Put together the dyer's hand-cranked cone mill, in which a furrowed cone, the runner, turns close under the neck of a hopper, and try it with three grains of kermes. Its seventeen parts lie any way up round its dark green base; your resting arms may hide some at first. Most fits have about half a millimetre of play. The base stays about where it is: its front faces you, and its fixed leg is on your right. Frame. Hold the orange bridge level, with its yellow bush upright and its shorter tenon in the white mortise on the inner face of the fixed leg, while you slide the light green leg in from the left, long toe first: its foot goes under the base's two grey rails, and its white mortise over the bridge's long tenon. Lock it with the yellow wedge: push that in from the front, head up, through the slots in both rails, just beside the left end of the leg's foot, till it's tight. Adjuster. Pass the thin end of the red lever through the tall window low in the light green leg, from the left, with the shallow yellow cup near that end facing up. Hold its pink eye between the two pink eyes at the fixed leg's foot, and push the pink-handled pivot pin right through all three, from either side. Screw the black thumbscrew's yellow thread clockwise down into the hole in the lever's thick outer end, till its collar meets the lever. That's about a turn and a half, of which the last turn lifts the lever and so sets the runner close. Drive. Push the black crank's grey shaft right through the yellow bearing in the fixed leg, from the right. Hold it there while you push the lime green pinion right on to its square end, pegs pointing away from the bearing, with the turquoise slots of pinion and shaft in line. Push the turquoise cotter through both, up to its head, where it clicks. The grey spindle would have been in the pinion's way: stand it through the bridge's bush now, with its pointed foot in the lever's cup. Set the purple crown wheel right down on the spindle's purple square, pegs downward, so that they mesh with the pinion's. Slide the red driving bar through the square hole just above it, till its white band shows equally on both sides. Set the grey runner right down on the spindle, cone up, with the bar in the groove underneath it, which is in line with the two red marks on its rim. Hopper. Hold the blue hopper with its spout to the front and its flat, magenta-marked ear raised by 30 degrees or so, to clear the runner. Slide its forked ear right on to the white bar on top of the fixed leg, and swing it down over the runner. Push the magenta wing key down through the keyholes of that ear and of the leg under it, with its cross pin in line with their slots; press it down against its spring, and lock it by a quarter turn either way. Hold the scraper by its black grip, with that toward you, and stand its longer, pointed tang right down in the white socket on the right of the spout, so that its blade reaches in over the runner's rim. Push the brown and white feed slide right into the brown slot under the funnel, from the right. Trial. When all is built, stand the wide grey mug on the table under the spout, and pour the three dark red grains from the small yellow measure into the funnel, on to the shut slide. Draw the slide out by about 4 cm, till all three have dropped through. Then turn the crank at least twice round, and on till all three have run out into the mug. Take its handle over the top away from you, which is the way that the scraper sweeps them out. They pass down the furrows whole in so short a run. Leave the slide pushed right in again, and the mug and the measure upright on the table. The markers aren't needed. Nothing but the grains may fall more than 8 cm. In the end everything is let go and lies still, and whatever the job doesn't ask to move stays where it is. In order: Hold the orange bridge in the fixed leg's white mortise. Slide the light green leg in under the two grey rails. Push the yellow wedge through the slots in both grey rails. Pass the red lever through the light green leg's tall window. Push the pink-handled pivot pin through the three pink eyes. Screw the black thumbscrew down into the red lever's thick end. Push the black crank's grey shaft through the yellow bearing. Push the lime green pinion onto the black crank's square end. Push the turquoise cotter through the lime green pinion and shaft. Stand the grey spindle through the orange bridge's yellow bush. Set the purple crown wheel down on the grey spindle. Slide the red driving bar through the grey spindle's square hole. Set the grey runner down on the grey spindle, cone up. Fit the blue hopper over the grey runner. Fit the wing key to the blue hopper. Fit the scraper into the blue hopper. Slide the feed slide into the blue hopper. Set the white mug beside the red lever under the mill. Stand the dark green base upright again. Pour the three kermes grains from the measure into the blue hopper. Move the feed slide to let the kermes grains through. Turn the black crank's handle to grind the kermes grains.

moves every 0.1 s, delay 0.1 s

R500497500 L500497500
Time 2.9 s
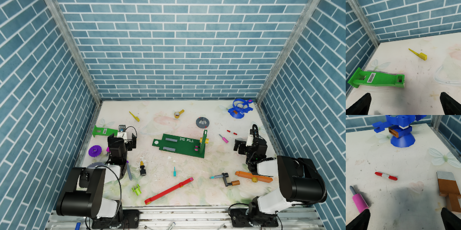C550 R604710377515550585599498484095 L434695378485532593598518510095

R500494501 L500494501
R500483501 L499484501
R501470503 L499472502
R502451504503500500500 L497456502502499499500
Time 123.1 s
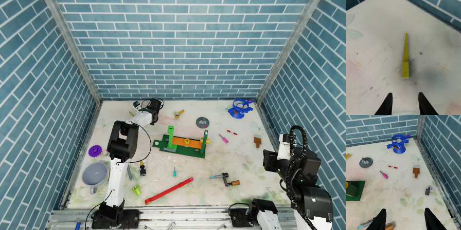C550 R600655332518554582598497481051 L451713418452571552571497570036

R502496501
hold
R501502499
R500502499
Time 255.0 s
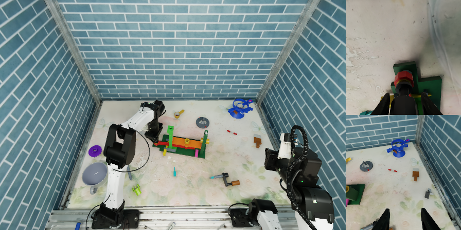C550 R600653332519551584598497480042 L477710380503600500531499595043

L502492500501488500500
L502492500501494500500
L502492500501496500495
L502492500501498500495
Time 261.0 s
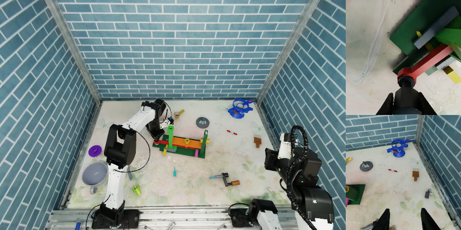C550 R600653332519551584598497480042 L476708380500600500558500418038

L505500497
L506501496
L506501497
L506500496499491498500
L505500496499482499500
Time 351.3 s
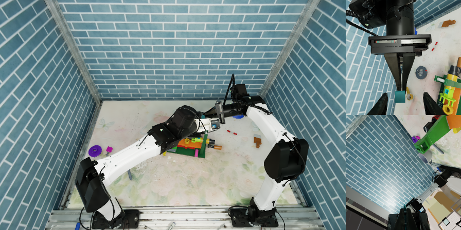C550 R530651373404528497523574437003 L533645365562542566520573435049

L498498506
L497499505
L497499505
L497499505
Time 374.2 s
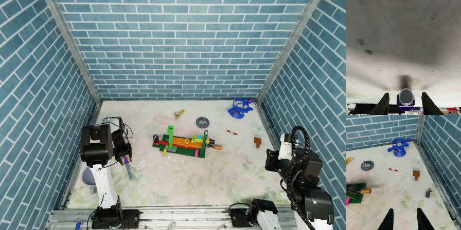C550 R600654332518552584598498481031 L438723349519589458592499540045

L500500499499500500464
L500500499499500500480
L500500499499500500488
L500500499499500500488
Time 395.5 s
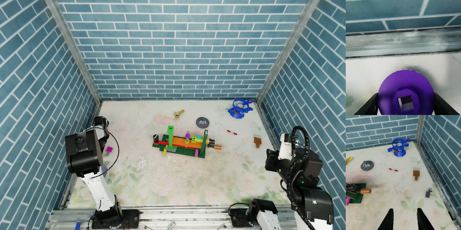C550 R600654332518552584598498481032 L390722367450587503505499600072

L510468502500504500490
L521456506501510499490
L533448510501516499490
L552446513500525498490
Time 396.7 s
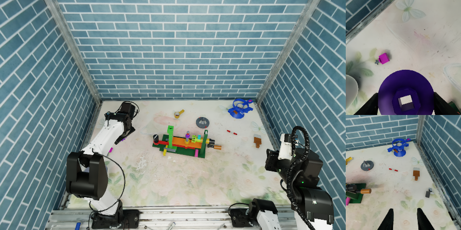C550 R600654332518552584598498481032 L436687371467588534571500570072

L572458462498545497490
L570463461498546498490
L568466463497545498490
L569472479498543499490
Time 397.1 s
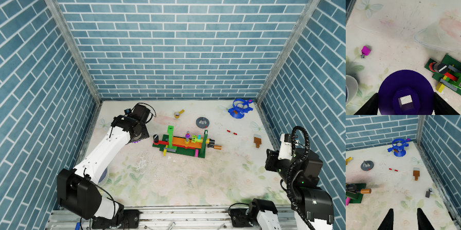C550 R600654332518552584598498481032 L458675361486589544595499532072

L572476493499541498490
L578482509500539498490
L584489518501538498490
L588494519502537498490
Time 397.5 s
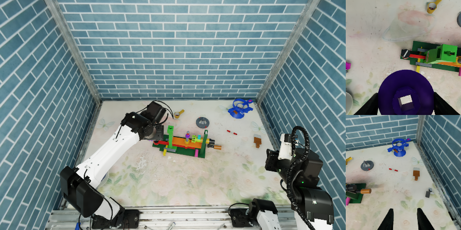C550 R600654332518552584598498481032 L479668361503589546600500494072

L590494517503536497490
L587496516504533496490
L583500515505530495490
L566507512504523495490
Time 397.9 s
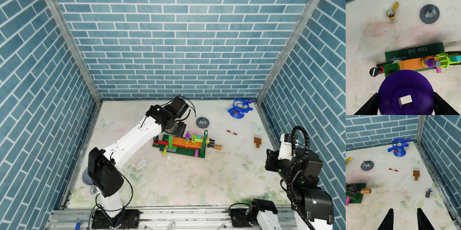C550 R600654332518552584598498481032 L504669367516589543593501463072

L551511511503517495490
L534506508503511494490
L524500506503508494490
L519493503504506493490
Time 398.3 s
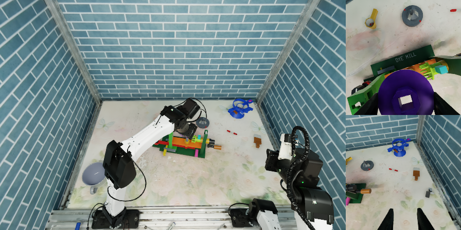C550 R600654332518552584598498481032 L516676370521589540587502451072

L516492501503506494490
L515493499502505494490
L513494498502505495490
L513494498501505495490
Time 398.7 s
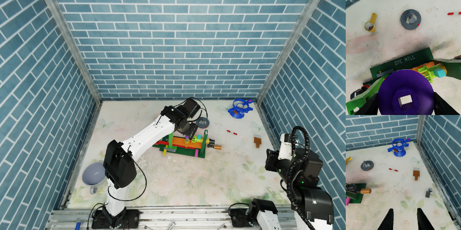C550 R600654332518552584598498481032 L517675371522588542587502450072

L513494498501505495490
L511495497501504496490
L508496498501503497490
L505496498
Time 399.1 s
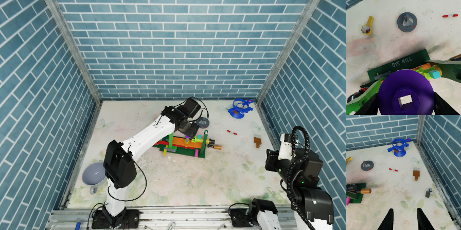C550 R600654332518552584598498481032 L519675371525587542586500448072

L501497499
L499498499
L498498500
L498498500
L498498500
L498498499
L498498499
L499499499
L499499499
hold
L499498499
L499498500
L499498500
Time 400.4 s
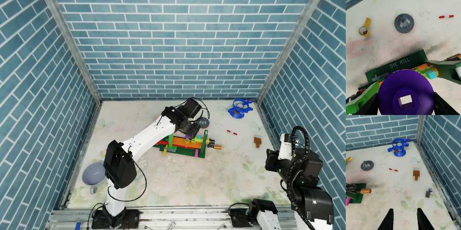C550 R600654332518552584598498481032 L520674371527587541585499447072

hold
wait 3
L498503501500501501490
L497506501499502502490
L498508501499503502490
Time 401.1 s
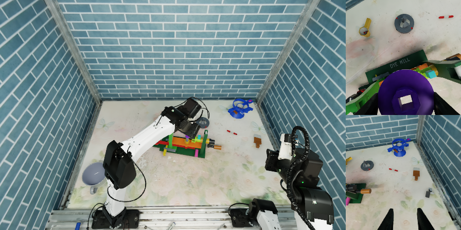C550 R600654332518552584598498481032 L520674371527587541584499446072

L499509501500504502490
L500511500499505502490
L500510501500504502490
L501506503501503501490
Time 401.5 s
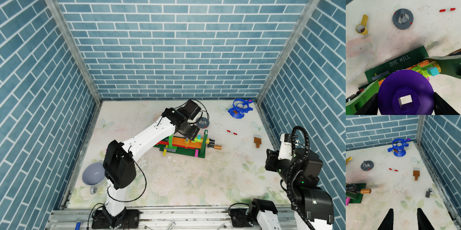C550 R600654332518552584598498481032 L520677370527588539582500443072

L500507503
L500505503
L500502503
L500499503
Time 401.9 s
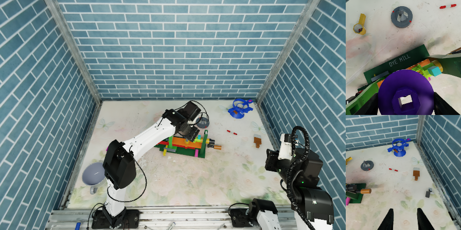C550 R600654332518552584598498481032 L520679369526588539581501442072

L500499503
L500499503
L500499503
L500499503
L500499503
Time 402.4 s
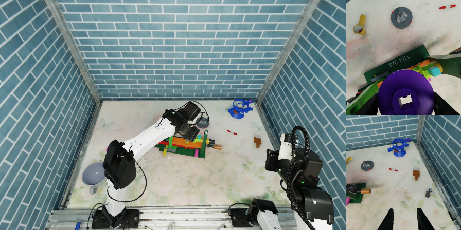C550 R600654332518552584598498481032 L520679370527588539581501441072

L500500502
hold
hold
hold
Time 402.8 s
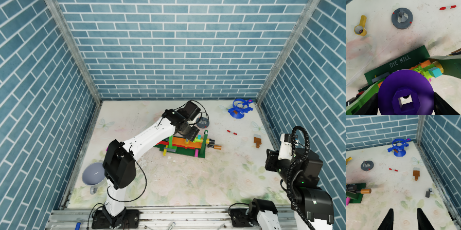C550 R600654332518552584598498481032 L520679370527588539581501442072

hold
L500502500
L500504500499501499490
L500507500
L499510499
L499509498
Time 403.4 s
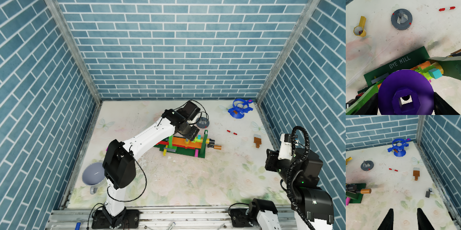C550 R600654332518552584598498481032 L520680371528588539581501441072

L500509498
L501508498
L500509498
L500508498
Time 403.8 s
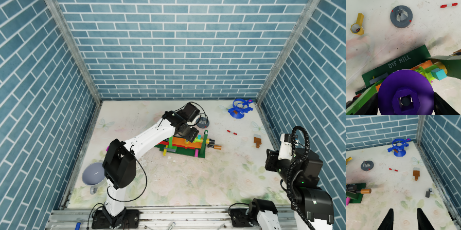C550 R600654332518552584598498481032 L520683370528588538581500441072

L501508498
L501508498
L501508498
L501507498
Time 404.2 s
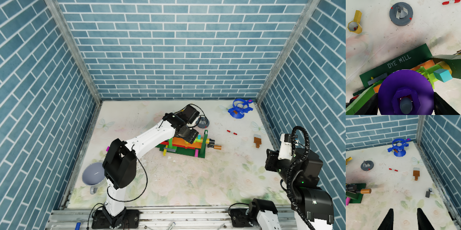C550 R600654332518552584598498481032 L520685370527588538581501441072

L501507498
L500509497
L500512497
L500514497
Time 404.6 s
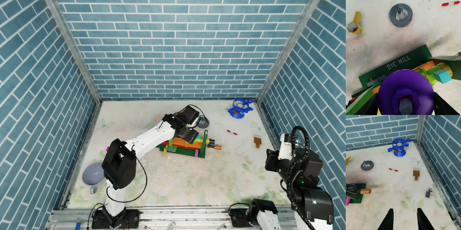C550 R600654332518552584598498481032 L520686371529587539581500441072

L500516497
L500519497
L500519497498500502490
L500518497498500503490
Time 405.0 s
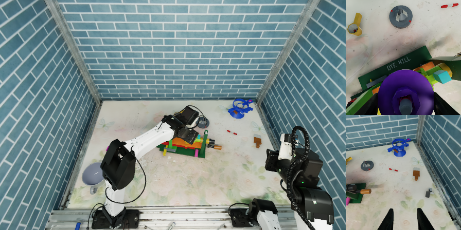C550 R600654332518552584598498481032 L520686371530586541581500441072

L500500500500500500490
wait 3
L500501500
L500502499
L499505498499500501490
L498507497498500502490
L497509496497500502490
L496511495497500503490
L496512495496500503490
L496512494496500503490
L496512494496500503490
L496512494496500503490
L496512495496500503490
L496512495496500503490
L496512495496500503490
L496512495496500503490
L496512495496500503490
L496512495497500503490
L496511495497500503490
L496511495497500503490
L498513495498500503490
L499515495500500502490
L499517496502500501490
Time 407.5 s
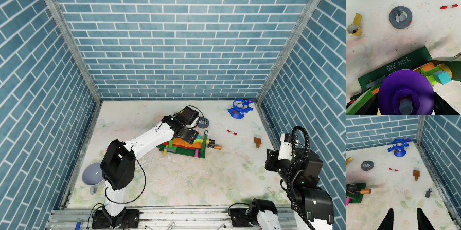C550 R600654332518552584598498481032 L520686371531586541581499441072

L499518498503499501490
L500511500503499501490
L499512499
L500500500500500500490
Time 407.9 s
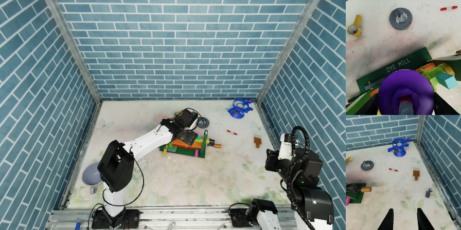C550 R600654332518552584598498481032 L520688371532584543581500441072

hold
L500500500
L500499499
L500498498
L501497498
L501496498
L500495498
L500494498
L500493498
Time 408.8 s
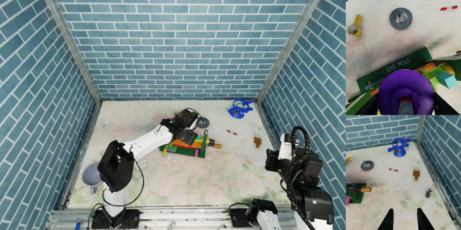C550 R600654332518552584598498481032 L520688371532584543581500441072

L500492498
L500491499
L500491499
L501491499
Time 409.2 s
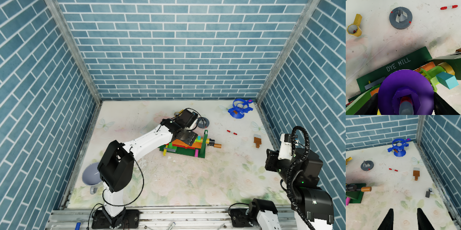C550 R600654332518552584598498481032 L520688370532584543581500441072

L501491500
L501491500
L501491501
L501491501
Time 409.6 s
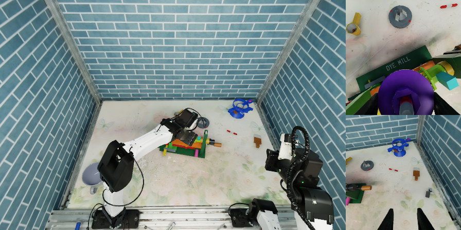C550 R600654332518552584598498481032 L520688370532585542581499441072

L501491502
L501493502
L501494502
L501496502
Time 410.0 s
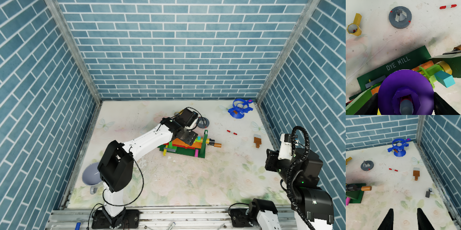C550 R600654332518552584598498481032 L520687370532585542581499441072

L501496502
L501497502
L500498501
L499500500501500500490
L498502499500500501490
L498505498499500502490
L497507497
L496508497
L496508497498500502490
L496508497498500503490
L496508497498500502490
L496508496498500502490
L496508497498500503490
L497508496498500502490
L496508497498500502490
L496508497498500502490
L496508497498500502490
L497508496
L498506497
L498505497
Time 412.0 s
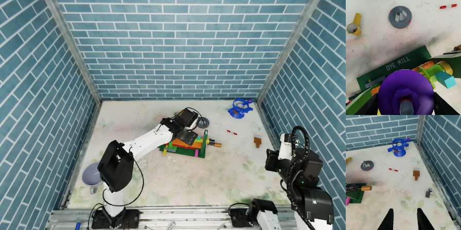C550 R600654332518552584598498481032 L520687370532585542581499441072

L497504498
L497504498
L498504497
L498504497
L498504497
L499505499500500502490
L500505501502499501490
L501506503503499501490
L502505505504499500490
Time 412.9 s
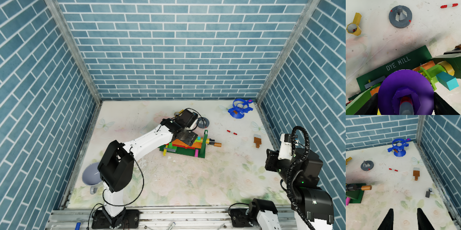C550 R600654332518552584598498481032 L520688370531585543581500441072

L502505504503499500490
L500500500500500500490
hold
hold
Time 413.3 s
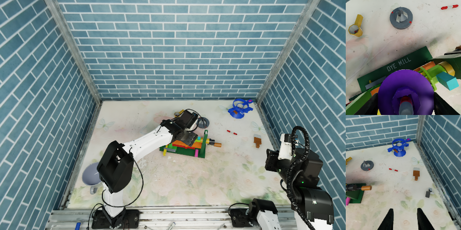C550 R600654332518552584598498481032 L520688370531584544581501441072

hold
L501500500500500500514
L501500500500500500511
L501500500500500500508
L509490509504500495500
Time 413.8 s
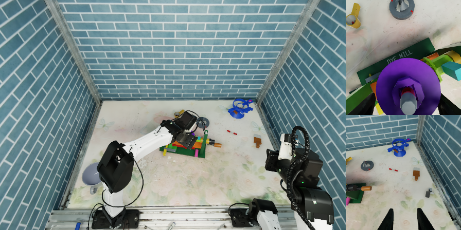C550 R600654332518552584598498481032 L517691367526588540581502441083

L513487512506500493500
L513487512506500493500
L513487511506500494500
L511488510505500495500
